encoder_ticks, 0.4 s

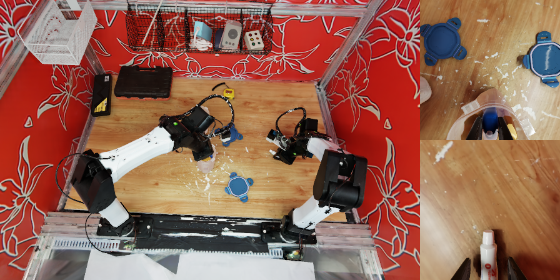R joints -9 97 52 -35 -22 -65, 318 -297 20, 24 35 -91, 83 -56 1, 39. L joints -47 96 79 -48 10 24, 261 -1 143, 17 -42 -89, -94 -33 -3, 15. Camera -112 -10 908, 48 1 -88, 4 -100 1
1941,3155,2645,1647,1794,1312,39,1519,3143,2946,1502,2161,2318,15

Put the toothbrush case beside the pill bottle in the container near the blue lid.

1941,3162,2645,1647,1794,1309,38,1515,3148,2940,1502,2156,2316,0
